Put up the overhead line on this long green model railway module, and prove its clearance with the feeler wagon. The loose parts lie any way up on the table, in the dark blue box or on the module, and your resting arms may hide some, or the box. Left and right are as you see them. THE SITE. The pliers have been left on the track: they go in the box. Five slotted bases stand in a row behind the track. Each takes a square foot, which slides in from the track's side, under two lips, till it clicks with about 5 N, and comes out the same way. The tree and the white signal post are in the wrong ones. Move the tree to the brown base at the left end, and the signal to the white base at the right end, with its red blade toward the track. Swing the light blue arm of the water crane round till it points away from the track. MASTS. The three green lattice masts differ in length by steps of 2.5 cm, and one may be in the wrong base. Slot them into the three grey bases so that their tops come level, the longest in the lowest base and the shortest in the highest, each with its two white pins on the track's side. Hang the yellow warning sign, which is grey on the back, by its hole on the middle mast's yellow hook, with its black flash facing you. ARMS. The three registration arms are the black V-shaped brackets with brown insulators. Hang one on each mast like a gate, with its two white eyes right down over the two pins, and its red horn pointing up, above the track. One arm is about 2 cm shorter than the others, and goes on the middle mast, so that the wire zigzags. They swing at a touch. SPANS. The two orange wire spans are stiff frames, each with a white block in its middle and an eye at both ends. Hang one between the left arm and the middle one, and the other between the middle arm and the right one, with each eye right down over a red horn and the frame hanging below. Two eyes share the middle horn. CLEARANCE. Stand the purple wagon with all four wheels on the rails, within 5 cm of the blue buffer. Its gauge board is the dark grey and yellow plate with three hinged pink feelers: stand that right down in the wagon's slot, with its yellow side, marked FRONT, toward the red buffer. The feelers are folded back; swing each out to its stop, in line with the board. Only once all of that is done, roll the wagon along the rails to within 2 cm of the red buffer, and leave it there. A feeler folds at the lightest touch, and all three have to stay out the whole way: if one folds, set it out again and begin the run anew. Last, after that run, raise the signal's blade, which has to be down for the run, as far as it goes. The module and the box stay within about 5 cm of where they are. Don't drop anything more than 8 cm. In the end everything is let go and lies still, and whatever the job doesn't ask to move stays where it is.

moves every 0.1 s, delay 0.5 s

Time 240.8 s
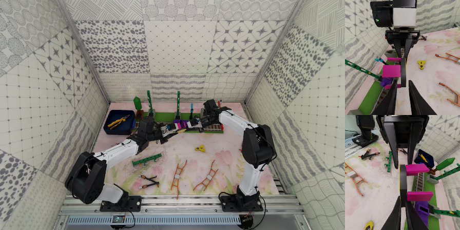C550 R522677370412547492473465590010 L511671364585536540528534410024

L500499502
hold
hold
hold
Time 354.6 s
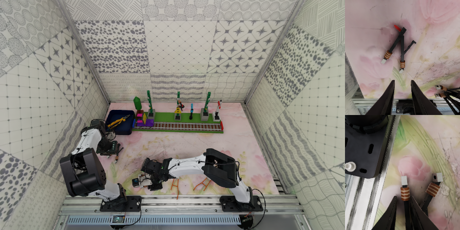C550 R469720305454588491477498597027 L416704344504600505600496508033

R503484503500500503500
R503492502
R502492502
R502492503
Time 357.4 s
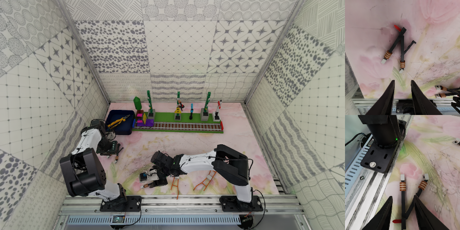C550 R472712307436574480470499595044 L416704344504600505600496508033

R487511497
R488513497
R488513498
R488512498
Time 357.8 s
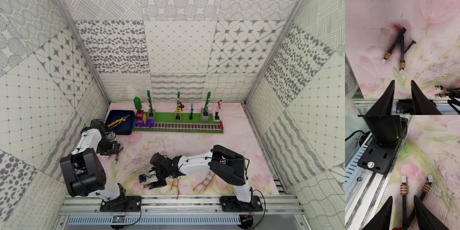C550 R470715306436574479469499595044 L416704344504600505600496508033

R490510498
R491509499
R492509499
R493509499
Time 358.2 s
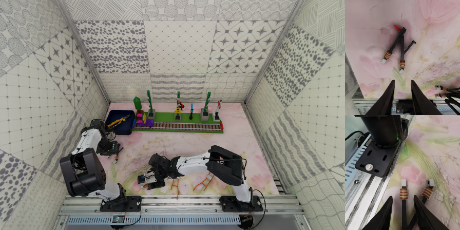C550 R468716305435573479468499595044 L416704344504600505600496508033

R493509499
R493509499
R495508499
R497505500
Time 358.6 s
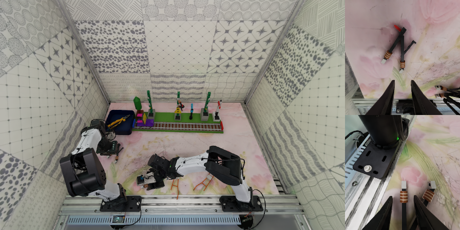C550 R467716305435573479467499595044 L416704344504600505600496508033

R498501502
R499501503
R500501502
hold
hold
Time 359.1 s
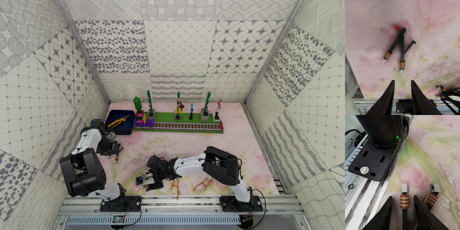C550 R466718304435573478468500595044 L416704344504600505600496508033

hold
hold
hold
hold
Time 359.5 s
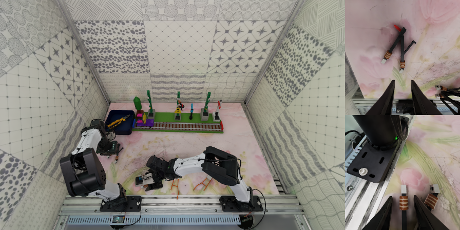C550 R465719304435573479468499595044 L416704344504600505600496508033

R501500500500500500460
R501500500500500500460
R501501500500500500476
R501500500500500500486
R501500500500500500486
R501500500500500500486
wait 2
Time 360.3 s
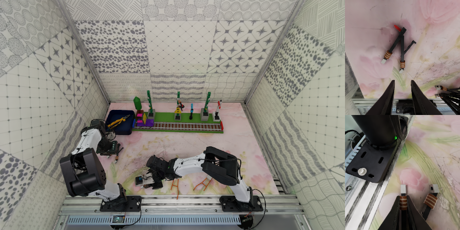C550 R465719305435573479469499595015 L416704344504600505600496508033

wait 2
R501494499
R501488500
R501476500
R502463500
R500458514497508501490
R495455529495516504490
R493457538493522506490
R495462545492526507490
R495462546492526508490
R493458544492526511490
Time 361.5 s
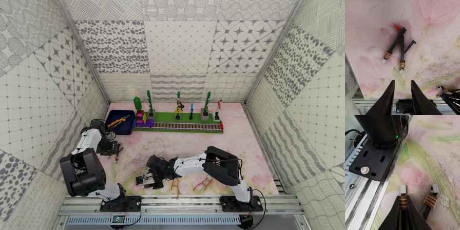C550 R466718304436574479469500595015 L416704344504600505600496508033

R493457543492526512490
R493457543491526513490
R494458543491526513490
R495459543491525514490
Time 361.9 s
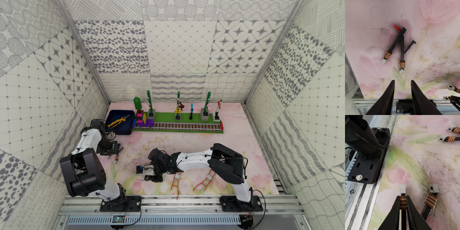C550 R467711314432572487488507599015 L416704344504600505600496508033

R495457544491525515490
R495455544491525516490
R494453545491525517490
R493451545491524518490
